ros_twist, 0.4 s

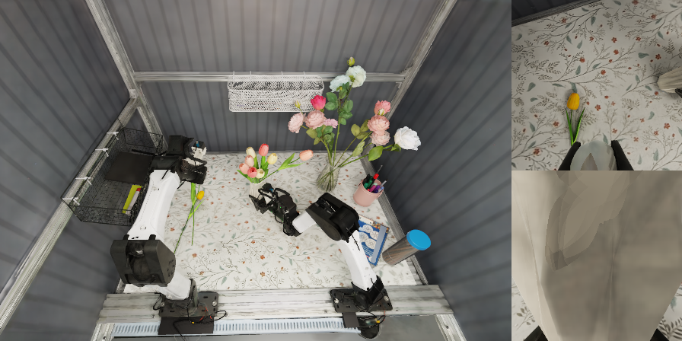R 426 59 76, 72 69 -9, 69 -72 0, 62. L 397 279 252, 53 -13 -84, -29 -96 -4, 23. Camera -110 74 887, 64 -1 -77, -2 -100 0

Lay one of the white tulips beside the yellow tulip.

right_twist: {linear: {x: 0.000, y: 0.000, z: 0.000}, angular: {x: 0.00, y: 0.00, z: 0.00}}
right_gripper: {position: 0.057}
left_twist: {linear: {x: 0.136, y: 0.046, z: -0.218}, angular: {x: 0.04, y: 0.29, z: 0.02}}
left_gripper: {position: 0.017}
